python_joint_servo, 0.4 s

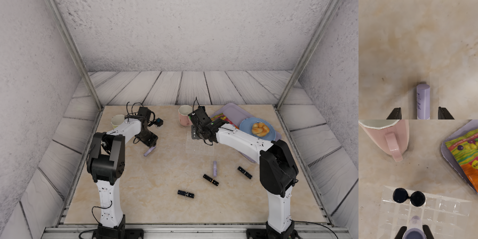R joints 39 114 94 -36 21 29, 436 -40 144, 62 3 -78, 4 -100 -1, 15. L joints -10 117 85 -43 7 27, 432 210 53, 23 -17 -96, -62 -79 -1, 34. Camera -135 61 887, 66 0 -75, 0 -100 0
right.servo_j([0.677, 1.996, 1.633, -0.626, 0.367, 0.511])
right.gripper.move(0.015)
left.servo_j([-0.172, 2.042, 1.488, -0.754, 0.129, 0.473])
left.gripper.move(0.034)

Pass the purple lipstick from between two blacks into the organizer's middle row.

right.servo_j([0.673, 1.995, 1.570, -0.531, 0.364, 0.509])
right.gripper.move(0.000)
left.servo_j([-0.174, 2.043, 1.483, -0.761, 0.123, 0.475])
left.gripper.move(0.035)
